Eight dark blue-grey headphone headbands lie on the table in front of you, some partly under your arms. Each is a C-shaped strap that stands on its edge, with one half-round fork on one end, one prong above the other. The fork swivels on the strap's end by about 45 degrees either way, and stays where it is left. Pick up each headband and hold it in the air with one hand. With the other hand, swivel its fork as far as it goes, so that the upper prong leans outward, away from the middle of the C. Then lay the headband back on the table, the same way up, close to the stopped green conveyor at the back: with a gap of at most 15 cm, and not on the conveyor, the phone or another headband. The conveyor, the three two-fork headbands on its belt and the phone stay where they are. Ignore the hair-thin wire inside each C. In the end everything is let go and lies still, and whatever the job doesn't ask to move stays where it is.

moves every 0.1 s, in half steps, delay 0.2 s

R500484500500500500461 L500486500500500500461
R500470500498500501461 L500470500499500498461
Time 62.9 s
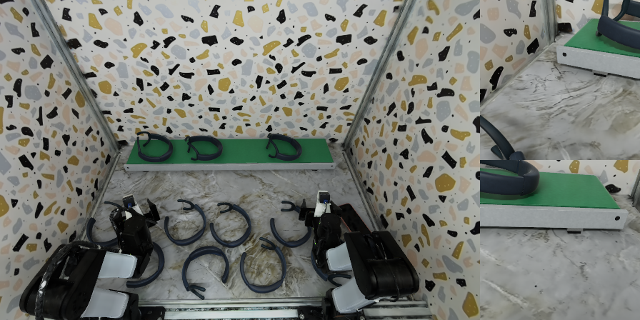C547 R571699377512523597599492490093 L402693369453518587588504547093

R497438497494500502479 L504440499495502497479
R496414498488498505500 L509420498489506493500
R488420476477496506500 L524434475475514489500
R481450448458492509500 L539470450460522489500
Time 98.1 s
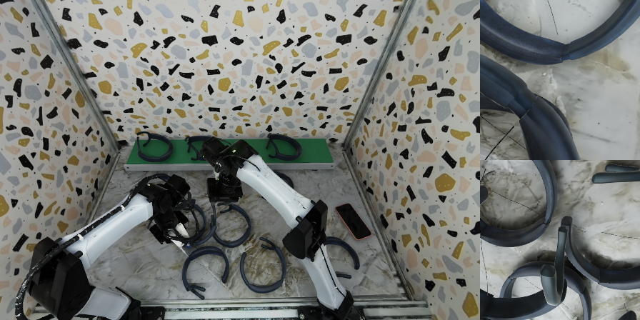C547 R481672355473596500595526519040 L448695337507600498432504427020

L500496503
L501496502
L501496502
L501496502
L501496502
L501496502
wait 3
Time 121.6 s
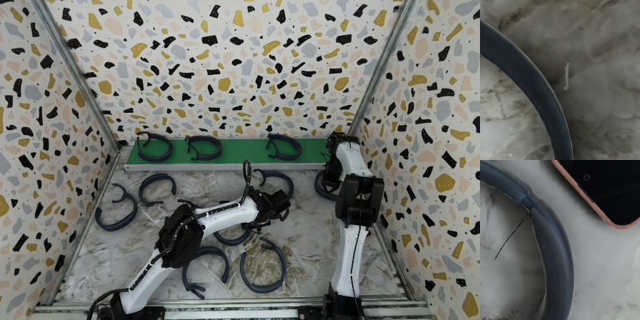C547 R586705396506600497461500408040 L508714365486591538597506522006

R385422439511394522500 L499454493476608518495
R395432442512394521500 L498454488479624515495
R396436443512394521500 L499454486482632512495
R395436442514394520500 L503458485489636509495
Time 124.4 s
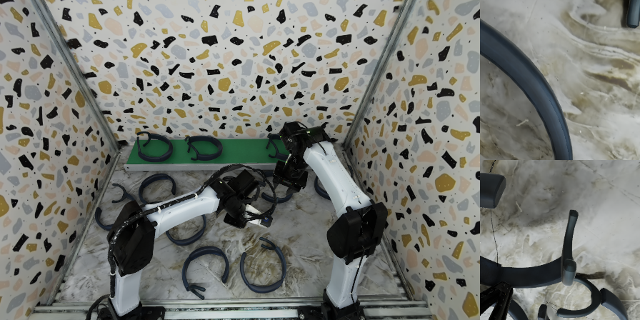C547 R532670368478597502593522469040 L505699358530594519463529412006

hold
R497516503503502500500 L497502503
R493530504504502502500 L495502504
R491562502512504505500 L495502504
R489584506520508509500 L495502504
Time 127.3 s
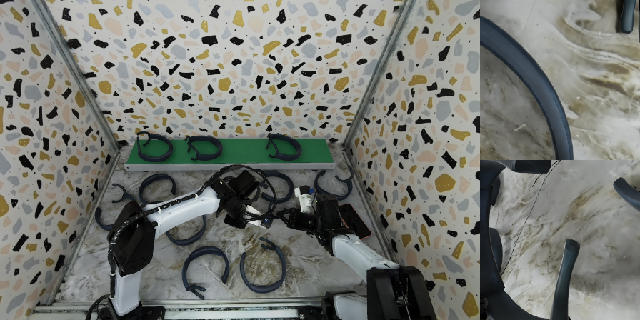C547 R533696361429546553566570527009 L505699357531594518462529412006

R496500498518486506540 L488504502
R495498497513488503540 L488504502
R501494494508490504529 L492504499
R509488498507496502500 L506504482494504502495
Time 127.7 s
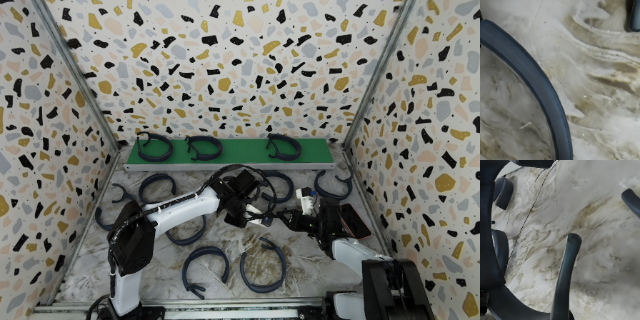C547 R533697361425539553562571535033 L504699360530593520465530412006

R519484495507500502500 L512504474493508501496
R525484490506504501500 L511504478493506501495
R554476471502518496500 L495508494489500499496
R578474453498532491500 L479510512483492498496
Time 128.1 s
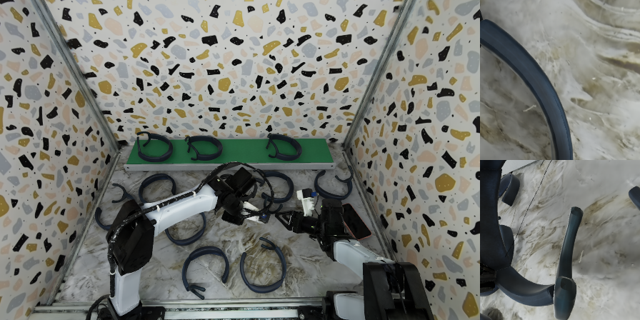C547 R534696360424538553561570537048 L502699361528594521466530411006

R518482443490504472500 L441518548469472497496
R443504443479470455500 L407522585456454494496
R381524447468436436507 L380524609444442489495
R374528454471424420507 L371524611437438487496
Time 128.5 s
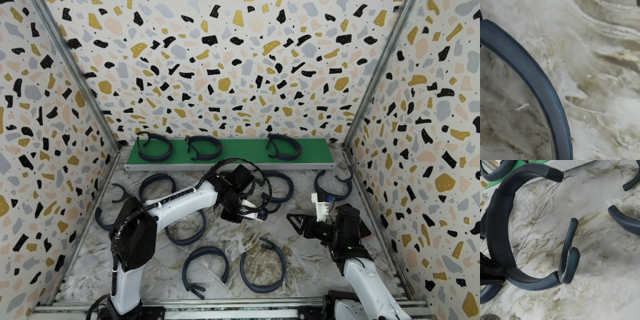C547 R540688353430539560567564537048 L499700365528595515472523407006

R386524459483420413500 L393532584443448485496
R396520459491418411500 L415540554452460485496
R399518456498414413500 L455548509467480488496
R399518456501412413500 L486550486478494492496
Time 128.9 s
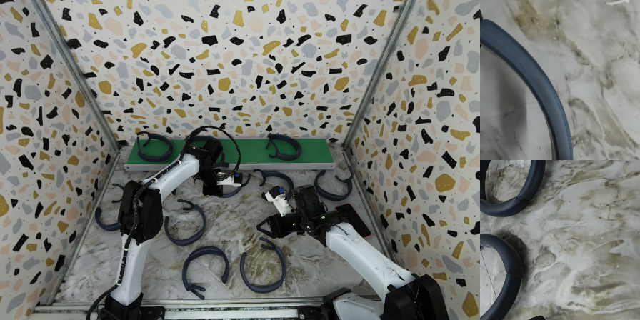C547 R515688345431569520564547561054 L478704389531595505507503400006

R401518455505414421500 L505534478486500493496
R405516454505420428500 L506526482492502494496
R433514459504440445500 L505516488495502494496
R459512469501460460500 L503512487495502494496
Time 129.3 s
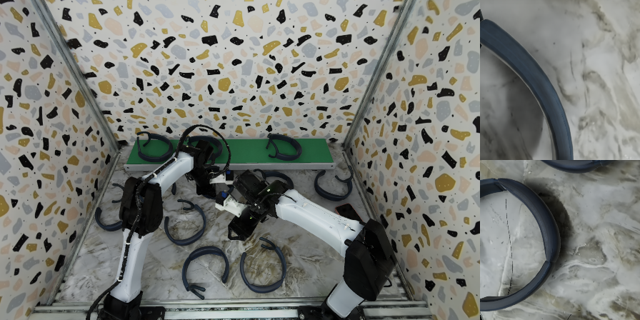C547 R491687338458590495540524589054 L473710390533595498514493401006

R497514484497480471500 L503506487495502494496
R514512499496492480500 L503506487495502497496
R517514504499498486500 L503506485495502497496
R511516507498500488500 L503504485495502497496
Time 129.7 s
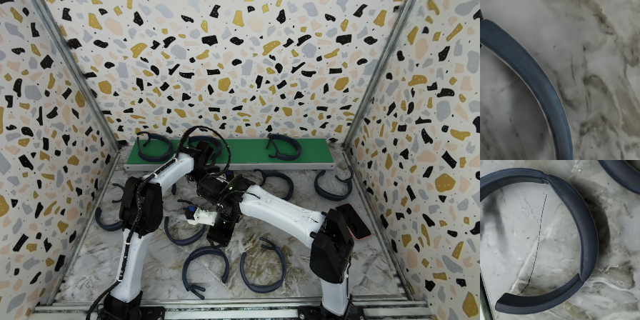C547 R481687333474596488521517596054 L473711391533594498514493401005

R505514509500502490500 L501504486495502497496
R503514510499502493500 L501502489495502497496
R502512509 L502498493
R502508506 L503498495
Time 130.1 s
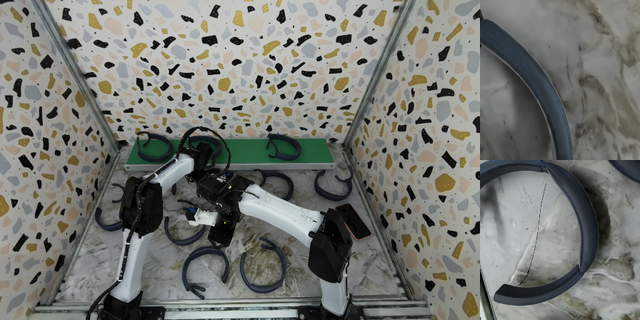C547 R482687333477597488521517596054 L473712390534594497514492401005

R501502504 L502498496
R501500504
hold
hold
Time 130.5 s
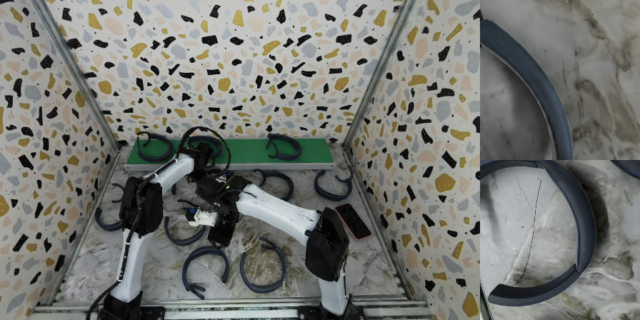C547 R483689333479597488521517596054 L474712389535593496513491401005

hold
hold
hold
hold
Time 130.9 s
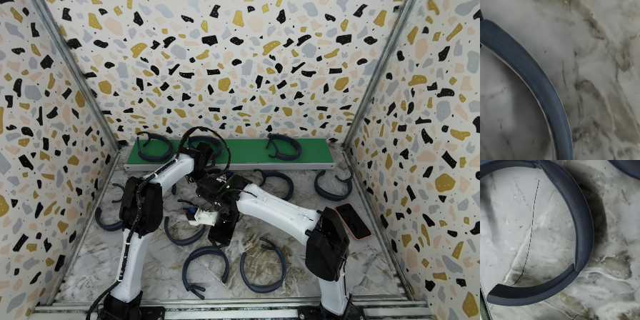C547 R483689333479597488521517596054 L474712389535593496513491401005

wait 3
R493520504 L497504503
R487542506 L495508504
R480592514500502500500 L495510504
R477638519500506500500 L498514504
R473648512 L498514504
R466634510503504503500 L498514504
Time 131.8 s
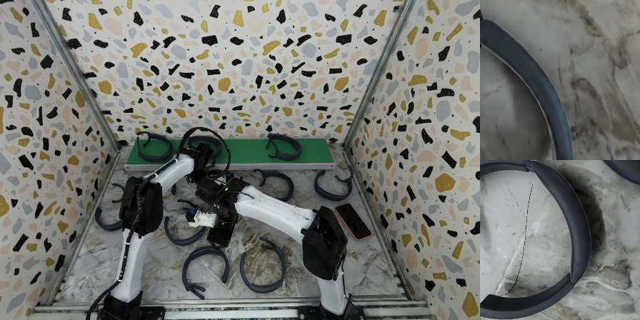C547 R482696334480597488522517596054 L474712389535593495512490401005

R464592506505500509500 L498514504501498502536
R467564504505500509500 L498514504501498502536
R476538499504500507500 L497508505501498502525
R484526493 L498498507
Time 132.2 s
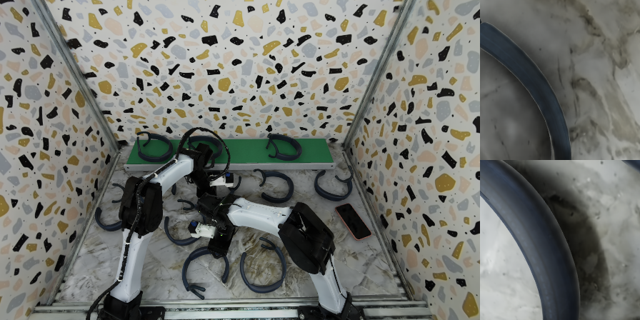C547 R480716336481597487523517596054 L474713389536593495512490401027

R490522488500500500460 L494486505503496503500
R494520484499500498460 L491474505503494503500
R499520483497500497464 L470436504499478508500
R501520489499500496482 L447396505499462514500
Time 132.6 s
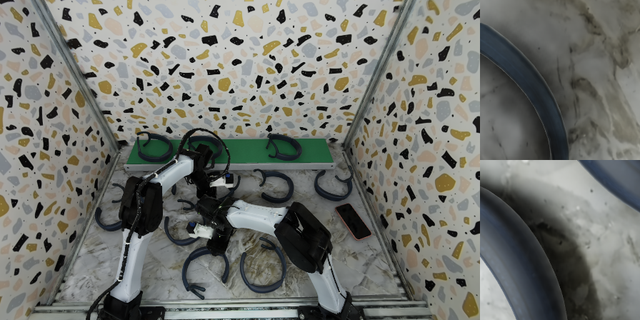C547 R477718337478597488522516596028 L474713388536593495512490401040

R501520489500500497482 L409390487495430525500
R501520489499500496483 L378400466491402533500
R503520487 L366428442488384539500
R503518487 L368452435485376541500
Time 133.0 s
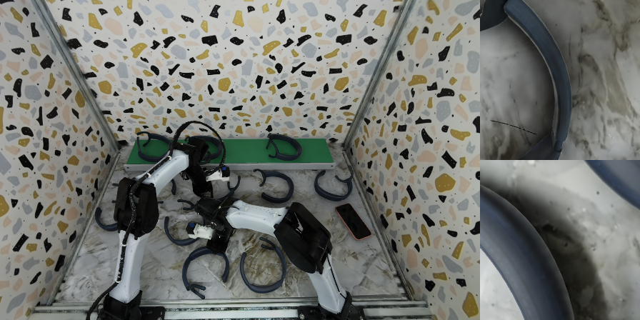C547 R477718337478597488522517596019 L467703388531595499530489405040

R503506487 L381464437489372540500
R504494486 L388462440495370541500
R508456494500510497490 L403450427505370540500
R511416501500516497490 L418438417514370543500
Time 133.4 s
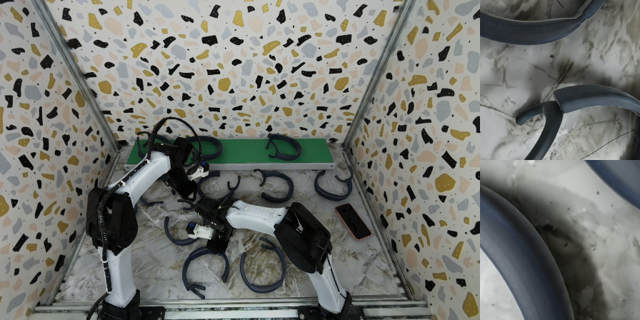C547 R477718337478597488522517596019 L450695378513599505577493436040

R542402541503542497490 L452430405527376542500
R569396578507564502490 L484426399537384542500
R597402602510584502490 L523432408551398533500
R609412613508594501490 L542438422559406527500
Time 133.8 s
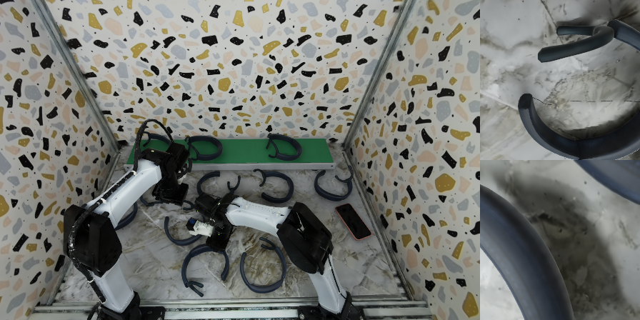C547 R479713339480598490531516594019 L442686364491599512599510487040

R604426604506588501490 L566446435570418515500
R595432593506580501490 L583448447579426505500
R570438572505558503490 L597448454579442492500
R546440556509542505490 L604446463577452483500
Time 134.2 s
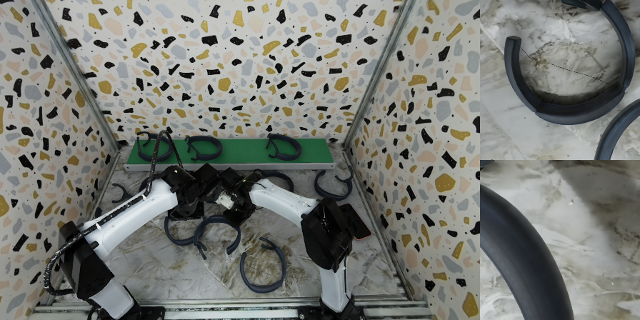C547 R496703357480598502568512572019 L456678349476593529596517524040

R523452528508522506490 L583458481558466486500
R509460511507512505490 L557472494540476493500
R501462504505506506490 L515480509528480500500
R499462506507504505490 L496480514521486503500
